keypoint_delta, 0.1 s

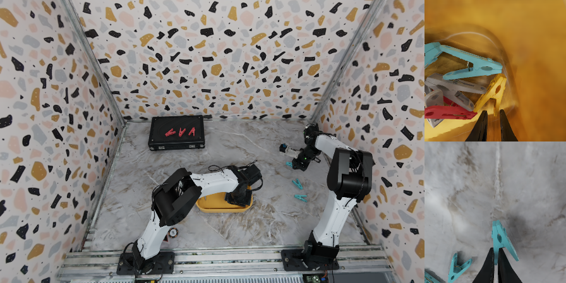R 426 842 541, -9 99 10, 59 -3 81, 4. L 138 851 357, 19 98 4, 94 -18 -28, 17. Camera 879, 1 77 64, 100 -2 0

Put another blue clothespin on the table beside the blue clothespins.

R499522499503499492498501485 L504513502505498493496501495
